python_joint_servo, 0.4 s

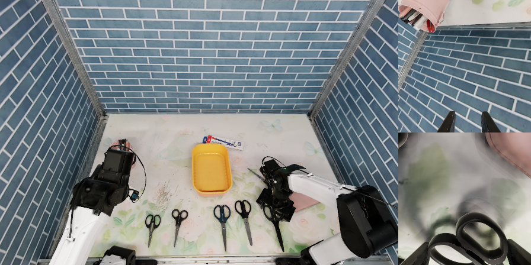R joints 22 89 47 -55 0 60, 193 -228 24, -12 -3 -99, -63 -77 10, 76. L joints -12 52 61 -66 -46 108, 218 382 264, 53 62 -59, -85 41 -33, 26. Camera -118 78 887, 64 -2 -77, -1 -100 2
right.servo_j([0.378, 1.548, 0.825, -0.968, -0.002, 1.054])
right.gripper.move(0.076)
left.servo_j([-0.210, 0.913, 1.066, -1.144, -0.799, 1.893])
left.gripper.move(0.026)

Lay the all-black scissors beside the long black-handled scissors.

right.servo_j([0.380, 1.524, 0.801, -0.857, 0.017, 1.075])
right.gripper.move(0.071)
